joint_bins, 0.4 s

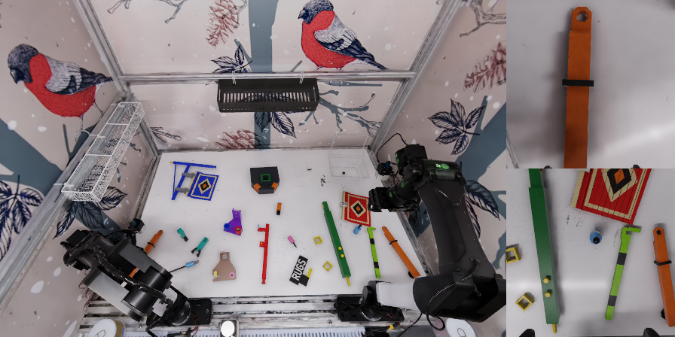R joints -8 76 86 -88 -1 -9, 239 -337 246, 22 0 -98, -1 -100 0, 61. L joints 60 79 45 -51 25 78, 173 468 75, 38 -13 -91, -32 -95 0, 40. Camera -126 65 876, 65 -1 -76, -2 -100 -1

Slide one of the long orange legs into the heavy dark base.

128 128 128 128 128 128 170 133 140 134 131 131 135 112
